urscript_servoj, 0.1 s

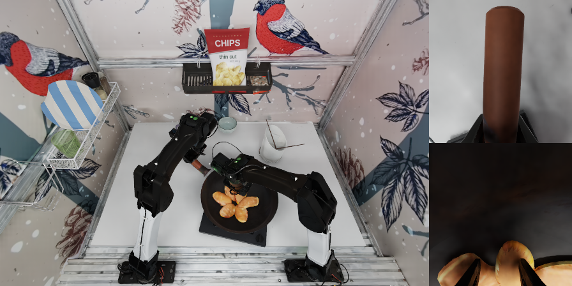R joints 49 112 90 -63 19 83, 298 -48 93, 28 -15 -95, -57 -82 -4, 41. L joints -28 122 127 -91 -20 -81, 391 162 182, 19 29 -94, 80 -60 -2, 31. Camera -119 51 884, 64 0 -77, -1 -100 -1
servoj([0.8612, 1.9574, 1.5793, -1.1010, 0.3384, 1.4572]) # right
rq_move(138) # right
servoj([-0.4914, 2.1332, 2.2081, -1.5959, -0.3560, -1.4083]) # left
rq_move(166) # left

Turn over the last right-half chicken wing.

servoj([0.8486, 1.9807, 1.5534, -1.1044, 0.3411, 1.4544]) # right
rq_move(140) # right
rq_move(185) # left
